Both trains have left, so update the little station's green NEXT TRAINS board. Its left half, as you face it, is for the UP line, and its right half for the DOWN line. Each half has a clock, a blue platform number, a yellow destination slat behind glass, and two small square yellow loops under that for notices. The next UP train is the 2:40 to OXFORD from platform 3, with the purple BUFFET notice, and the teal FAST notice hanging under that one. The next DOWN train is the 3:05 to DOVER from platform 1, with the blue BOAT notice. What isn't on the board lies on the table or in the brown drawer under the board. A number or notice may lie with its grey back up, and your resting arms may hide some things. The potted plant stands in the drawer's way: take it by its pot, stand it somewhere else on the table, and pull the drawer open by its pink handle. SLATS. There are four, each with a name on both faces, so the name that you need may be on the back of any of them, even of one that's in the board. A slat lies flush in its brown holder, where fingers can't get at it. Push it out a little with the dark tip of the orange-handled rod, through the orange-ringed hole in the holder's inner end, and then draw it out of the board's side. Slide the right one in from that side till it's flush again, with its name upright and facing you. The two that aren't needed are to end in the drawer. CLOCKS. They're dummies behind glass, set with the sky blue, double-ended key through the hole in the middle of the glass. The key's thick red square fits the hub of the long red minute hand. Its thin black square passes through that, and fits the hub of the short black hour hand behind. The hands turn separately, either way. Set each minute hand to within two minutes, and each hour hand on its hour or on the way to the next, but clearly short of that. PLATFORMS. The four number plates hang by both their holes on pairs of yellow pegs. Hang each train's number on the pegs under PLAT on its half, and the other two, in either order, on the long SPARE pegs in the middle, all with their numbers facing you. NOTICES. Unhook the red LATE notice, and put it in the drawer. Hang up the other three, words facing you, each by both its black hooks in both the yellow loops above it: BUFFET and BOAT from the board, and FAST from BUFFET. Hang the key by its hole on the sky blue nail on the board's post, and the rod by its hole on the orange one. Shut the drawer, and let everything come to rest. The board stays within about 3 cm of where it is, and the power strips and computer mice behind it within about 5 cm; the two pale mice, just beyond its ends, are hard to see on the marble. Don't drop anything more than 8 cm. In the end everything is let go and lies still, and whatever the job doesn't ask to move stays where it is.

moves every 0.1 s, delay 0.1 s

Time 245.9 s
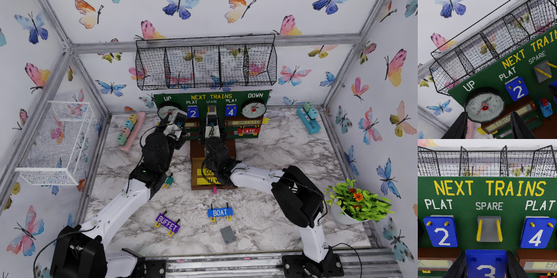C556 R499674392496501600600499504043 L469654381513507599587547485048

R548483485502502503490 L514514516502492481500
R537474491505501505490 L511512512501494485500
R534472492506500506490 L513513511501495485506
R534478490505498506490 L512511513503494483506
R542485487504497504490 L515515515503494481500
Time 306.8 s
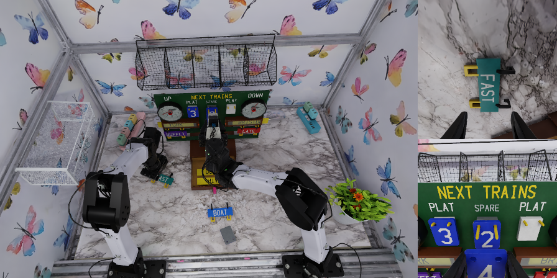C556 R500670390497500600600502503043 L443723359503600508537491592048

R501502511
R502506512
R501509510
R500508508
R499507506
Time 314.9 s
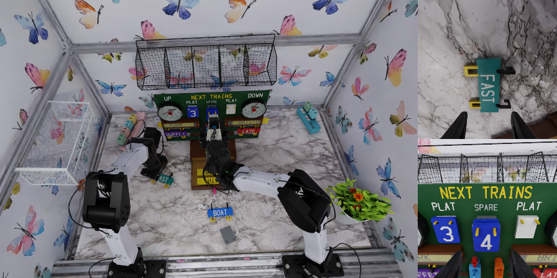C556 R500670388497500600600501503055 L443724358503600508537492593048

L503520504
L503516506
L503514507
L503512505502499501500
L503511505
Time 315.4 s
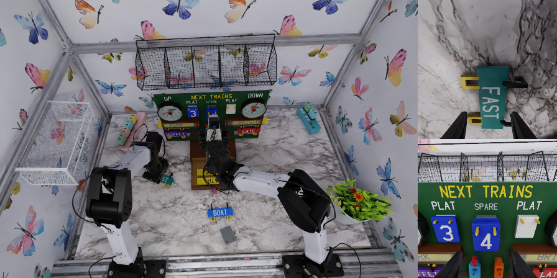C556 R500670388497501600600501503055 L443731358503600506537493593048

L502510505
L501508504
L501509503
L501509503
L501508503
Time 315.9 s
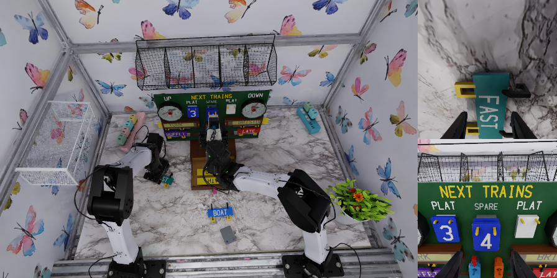C556 R500670388497501600600501503055 L443734359503600507536493593048

L501506502
L501504502
L500503502
L500502502
L500502502
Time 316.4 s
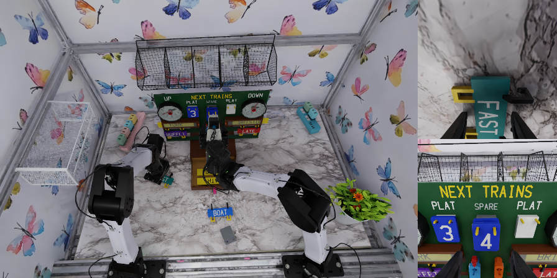C556 R500670388497501600600501503055 L443735359503600507536492593048

L501502501
L501502500
hold
L501501500500500499473
L501501500500501499473
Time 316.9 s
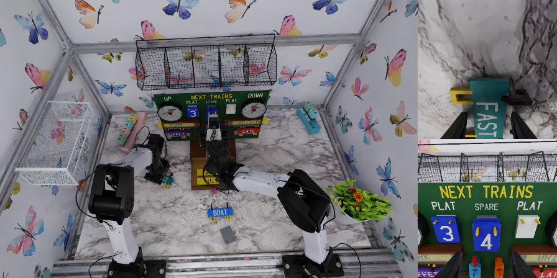C556 R500670388497501600600501503055 L443735360501600508536492593042

L501500500501501499485
L501500500500501499490
L501500500500501499490
L501500500500501499490
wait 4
R511505500500500492500 L500491500
R521509501501501484500 L500482500
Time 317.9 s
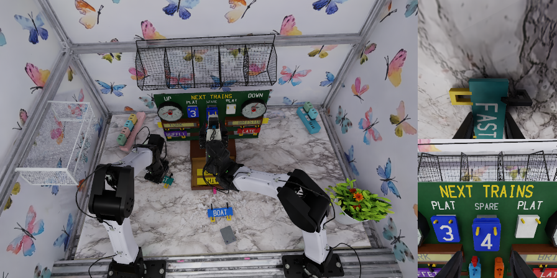C556 R500670388497501600600500503055 L443735360501600508536492593031

R529514501501500477500 L502469503504499499490
R536511502501500474500 L504456508508498499490
R536502501503499475500 L506457517516495497490
R534493499505498476500 L509463524523493496490
R533489498506498476500 L511475527527491495490
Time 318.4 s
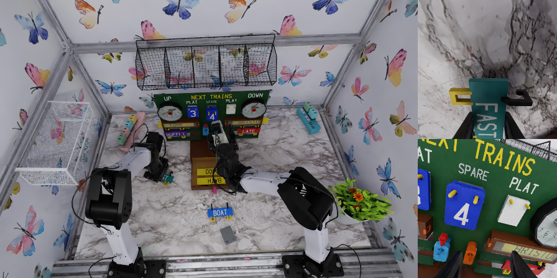C556 R511682390499505600595469503055 L445729361503599514535486592031

R533490498506498476500 L511485528528491495490
R533492498505498475500 L511484535530490495490
R533493498505497475500 L510479541533489494490
R532492498505497475500 L510474545535488494490
R532492498506497475500 L510471546536488494490
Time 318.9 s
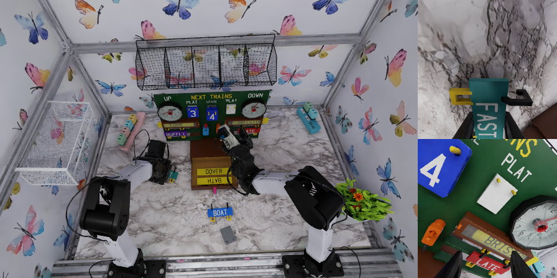C556 R524687391499505600579439504055 L449731365506592538527462588031

R531492497506497474500 L510470547537488494490
R531492497506497474500 L510468547538488493490
R531491497506497474500 L509470545537488493490
R530490497506497474500 L508471544536488493490
R530490496506497474500 L508473543536488492490
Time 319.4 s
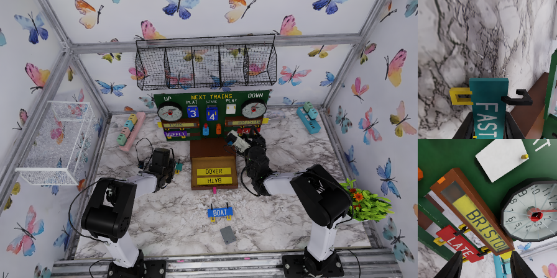C556 R538692393499505600553415505055 L453730375506574567517433572031

R528490496506497474500 L508474540535488492490
R519487495506497482500 L504475531527490494490
R516486496506497483500 L503476527525490494490
R514486495506496484500 L502478524523491495490
R516488495505497485500 L503478523523491494490
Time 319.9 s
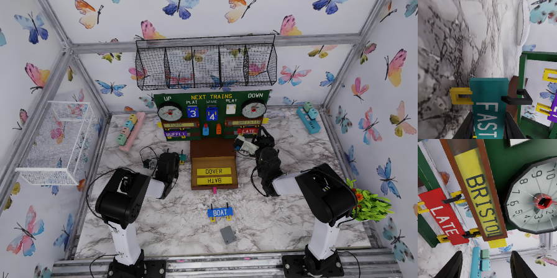C556 R547695394498505600527404505055 L457729385502551586509414551032

R514488495505498489500 L502478518519493495490
R510486495505498491500 L501479516517494495490
R508486495505498492500 L500479515516494495490
R510488495505498492500 L501480515516494495490
R511488495505498492500 L502479515516494495490
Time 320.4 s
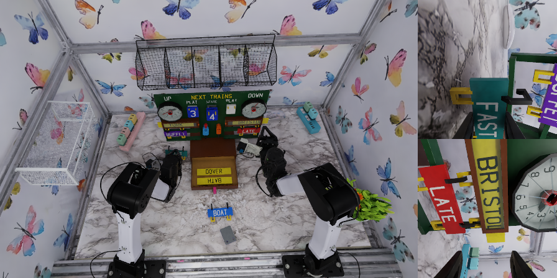C556 R552696394497504600511401504055 L458729389499537593504407537032

R511489495505499493500 L503479515515495495490
R510490495504498493500 L503479516515495495490
R507490495504499494500 L502480515513496496490
R505491495504499496500 L501480513511496496490
R502490494504499499500 L501480511509497497490
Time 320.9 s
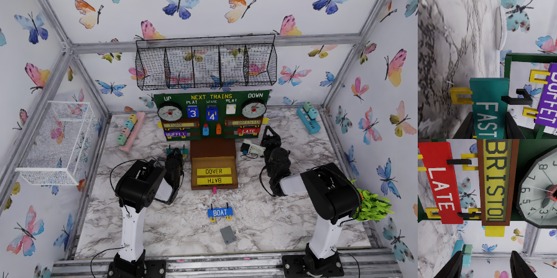C556 R556696395497503600502400503055 L459729391497529596502404529032

R502491494503499500500 L501480510508497497490
R502492494503499501500 L501480509508497497490
R502492494503499501500 L501481509508498497490
R502491495503499501500 L501484508507498497490
R502489498503500501500 L500490505504499498490
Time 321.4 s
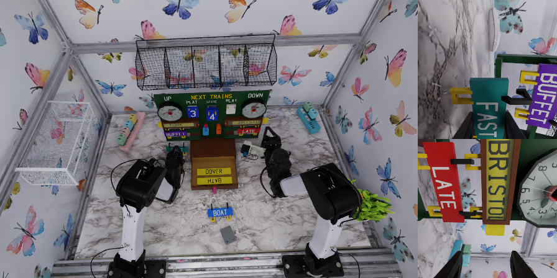C556 R556696394496503600500400503055 L459725393495524597500403524032

R501491499 L500496502
R501495500
hold
R500502500
hold
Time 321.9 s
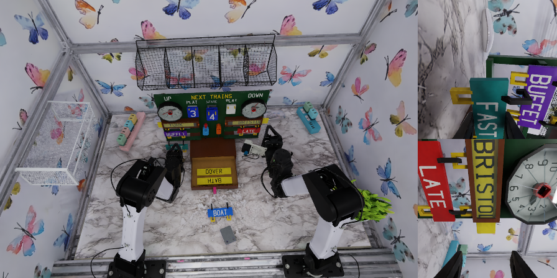C556 R556693394496499600501400499055 L459724394494521598499402521032

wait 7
L499500504
L499500507
L499500509500499500490
L499503508
L498506507
L497508505497500501490
L496507504497500501490
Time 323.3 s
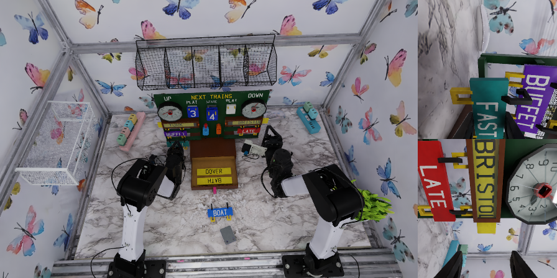C556 R556693394496500600501400500055 L460722397495519598498402519032

L496506503
L496506503
L496505503
L496505503
L496506502
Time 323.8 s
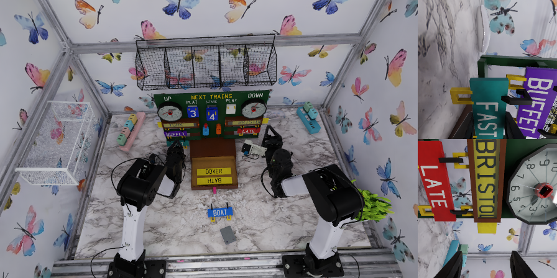C556 R556693394496500600501400500055 L459722398494520598498402520032

L497506501
L497506501
L497505501
L497504501
L498503501
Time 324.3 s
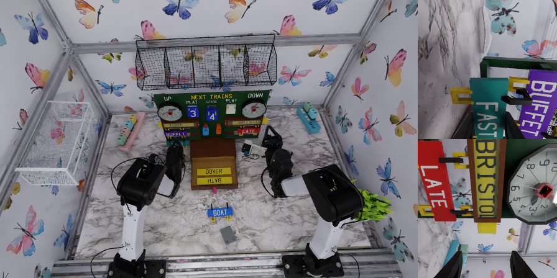C556 R556693394496500600501400500055 L459723398494521598499402521032

hold
hold
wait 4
L500499501
L500499502
L500499503
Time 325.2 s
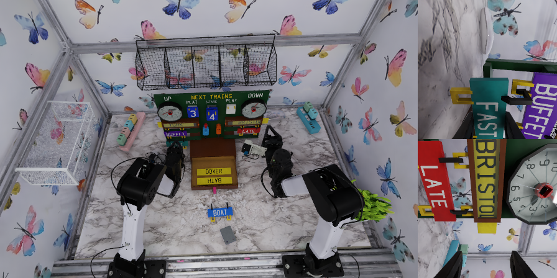C556 R556693394496500600501400500055 L459724398494522597499402522032

L500500503
L499501502
L499502501
L499502500
hold
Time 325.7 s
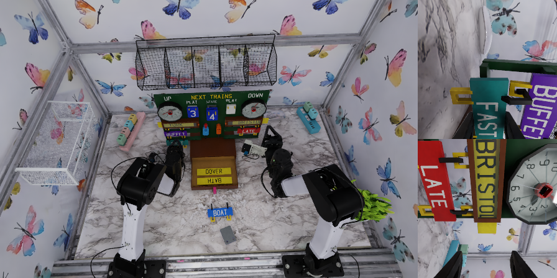C556 R556693394496500600501400500055 L459723399494521597498402521032

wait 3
L499501501
L500500502
L500500503
L500500503
L500500502
hold
hold
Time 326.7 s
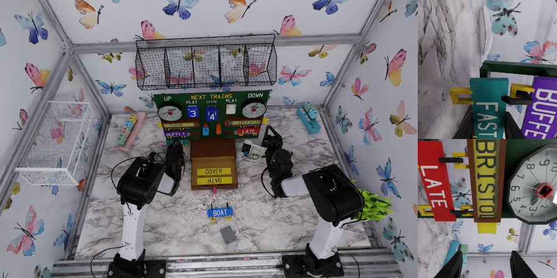C556 R556693394496500600501400500055 L458724400494522597498402522032

hold
L500501502
L500501504
L500501504
hold
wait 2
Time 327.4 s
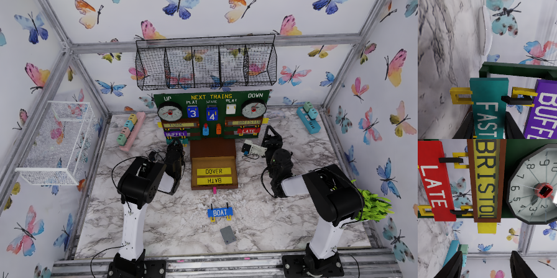C556 R556693394496500600501400500055 L458724401494522597499402522031

hold
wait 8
L500501500
L500502500
L500503500
L500503500
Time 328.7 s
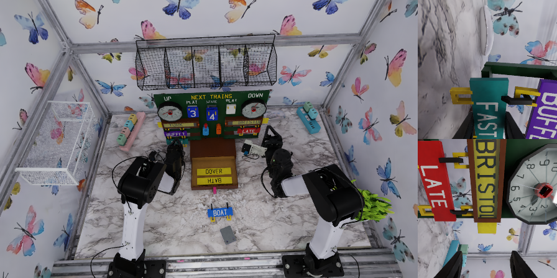C556 R556693394496500600501400500055 L458725401494522597499403522031

hold
hold
hold
hold
L500500500501500500514
L500500499501500500513
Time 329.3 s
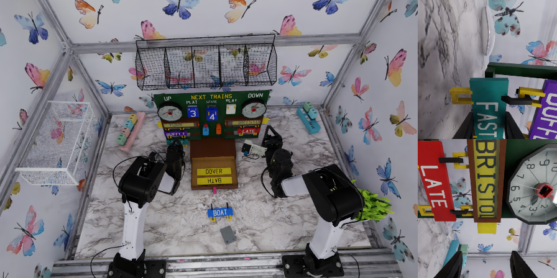C556 R556693394496500600501400500055 L458725401494522597499402522033

L500499499501500500509
L500498500
L500498500
hold
L502498491
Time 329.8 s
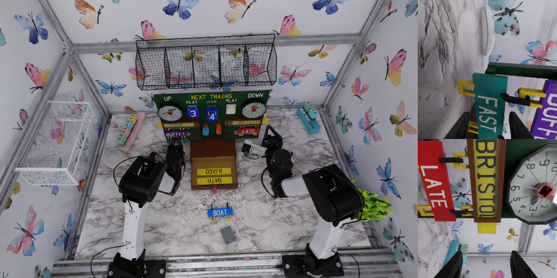C556 R556693394496500600501400500055 L458725401494521598499402521043

L503497482
L503497483
L503490484
L504480487504500498500
L503478486504499498500
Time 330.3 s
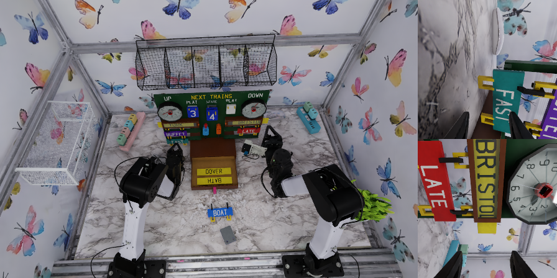C556 R556693394496500600501400500055 L458729397494525597500403525043

L502477488504499498500
L502478490504499498500
L501480490504499498500
L501482491504499498500
L502482491503499498500
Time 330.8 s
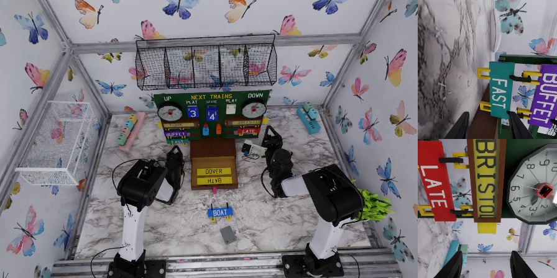C556 R556693394496500600501400500055 L458727391495525597501403525043

L502482492503499498500
L502482495504499498500
L501484497504499498500
L501486499503498498500
L501487499502499498500
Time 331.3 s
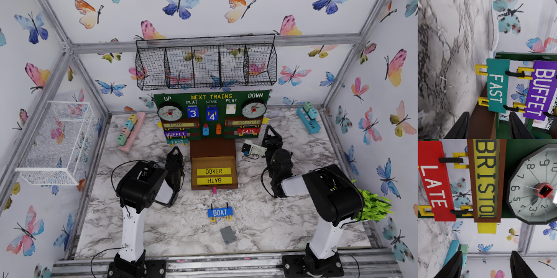C556 R556693394496500600501400500055 L459726389495524597501403524043

L501488499502499498500
L501488499502499498500
L501490498
L501494499
L500500499
